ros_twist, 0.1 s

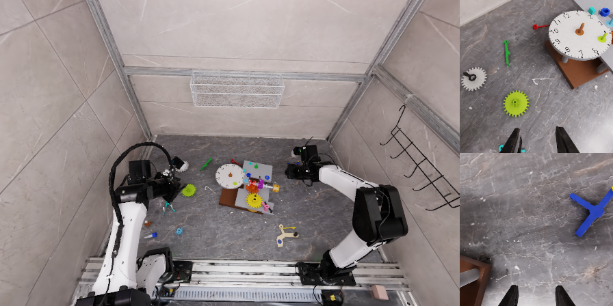R 411 -228 100, 51 16 -84, 5 -99 -16, 34. L 258 260 226, 59 -45 -67, -63 -78 -2, 32. Camera -119 83 849, 65 -1 -76, 1 -100 3

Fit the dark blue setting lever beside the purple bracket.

right_twist: {linear: {x: 0.063, y: -0.036, z: -0.015}, angular: {x: -0.34, y: 0.19, z: -0.55}}
right_gripper: {position: 0.034}
left_twist: {linear: {x: 0.000, y: 0.000, z: 0.000}, angular: {x: 0.00, y: 0.00, z: 0.00}}
left_gripper: {position: 0.031}
